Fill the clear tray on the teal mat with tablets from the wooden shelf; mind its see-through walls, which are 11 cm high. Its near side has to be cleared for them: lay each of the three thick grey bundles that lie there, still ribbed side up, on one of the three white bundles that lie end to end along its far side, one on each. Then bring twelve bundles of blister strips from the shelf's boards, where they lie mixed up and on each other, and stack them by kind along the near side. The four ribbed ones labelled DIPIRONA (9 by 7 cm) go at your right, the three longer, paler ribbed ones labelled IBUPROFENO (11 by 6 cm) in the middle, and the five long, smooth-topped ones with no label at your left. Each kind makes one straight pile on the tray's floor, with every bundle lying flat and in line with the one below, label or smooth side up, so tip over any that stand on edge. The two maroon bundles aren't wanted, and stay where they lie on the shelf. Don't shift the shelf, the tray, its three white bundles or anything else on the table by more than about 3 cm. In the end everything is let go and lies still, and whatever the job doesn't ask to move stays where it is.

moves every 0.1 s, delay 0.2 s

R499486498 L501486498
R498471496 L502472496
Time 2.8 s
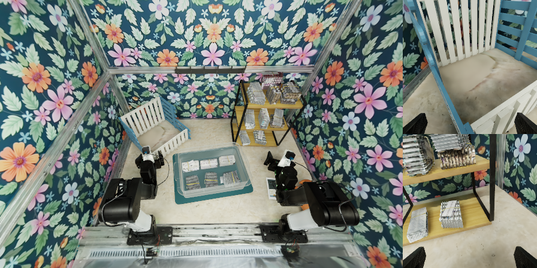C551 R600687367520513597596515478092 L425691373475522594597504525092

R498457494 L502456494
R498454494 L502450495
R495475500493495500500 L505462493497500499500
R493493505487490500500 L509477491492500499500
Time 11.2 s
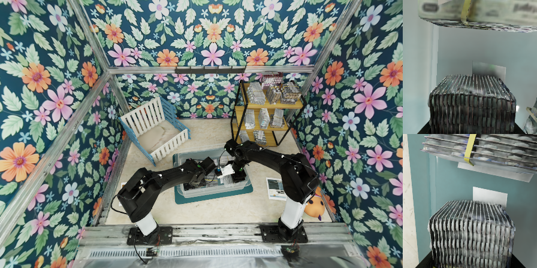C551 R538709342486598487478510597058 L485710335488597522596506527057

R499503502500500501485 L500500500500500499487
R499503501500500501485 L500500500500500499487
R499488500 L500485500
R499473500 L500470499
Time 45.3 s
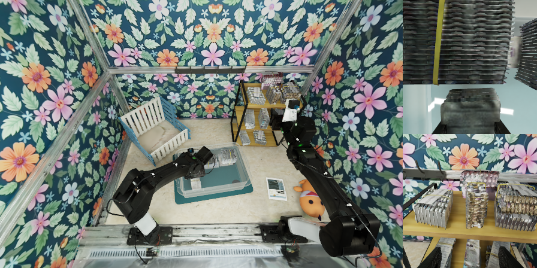C551 R585623389498503600600497502059 L487702346496595532598498517041

R499493513502499503500 L493514497
R498494513502499502500 L493515497498501503490
R498496513 L494514497498500503490
R498495512 L494515497498500503490
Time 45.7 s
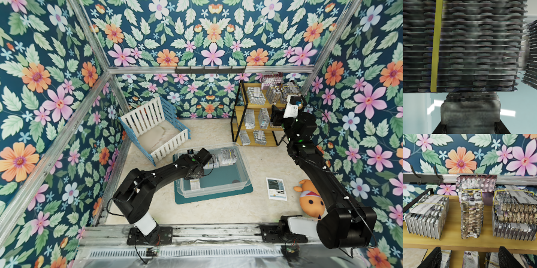C551 R586621392498502600600498502059 L486704347497594533599497516041

R499494511 L493518495497500503490
R499494511 L493519495497500503490
R499495508 L493516495497500503490
R499495506 L494513495497500503490
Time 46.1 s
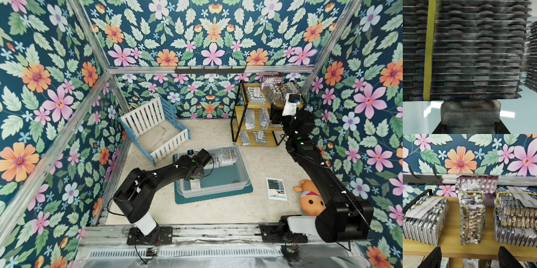C551 R586621395498502600600498502059 L486706347497594534599497516041

R499496504 L493510495497500503490
R499495504 L493510494497500504490
R499496504 L492510494496500504490
R499496504 L492510494496500504490
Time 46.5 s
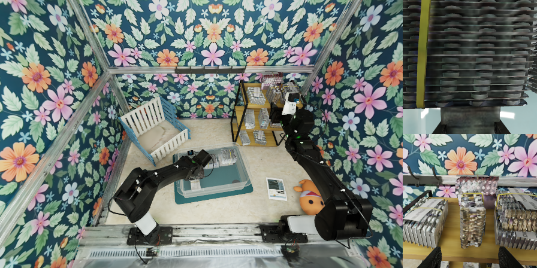C551 R586621395498501600600498502059 L487707347498594535599496516041

R499497503 L493509494497500504490
R500498502 L494506495498500503490
L496503496
L498501498
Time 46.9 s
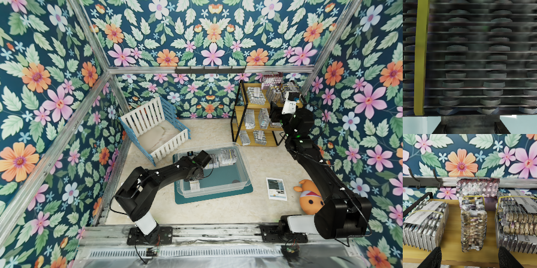C551 R586620396497500600600499503059 L485709346495594533599499517041

hold
hold
hold
hold
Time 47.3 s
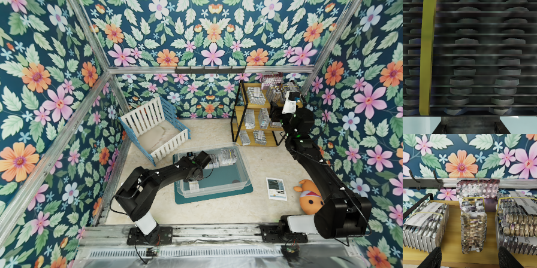C551 R586620396497500600600500503059 L485710346494595532599500517041

hold
R500501504 L501504500
R500502509500499500500 L501508500
R500504519 L501509500
R500505524 L502508501
R499503520 L503504503
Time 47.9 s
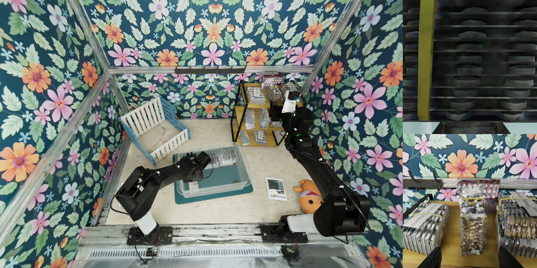C551 R586621399497500600600500503059 L484712345493595531599502517041

R499501516501499500485 L504502504
R499497513501499500485 L503502504
R500496514502500500492 L504502504
R500498512 L504502504
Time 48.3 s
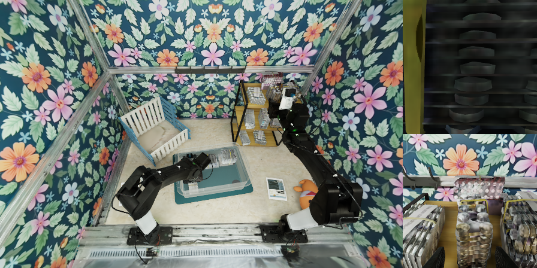C551 R586622406496501600600500504045 L484712345493595530599502516041

R500501510 L504502504
R500501509 L503501504
R500500509 L503501503
R500500507 L503501503
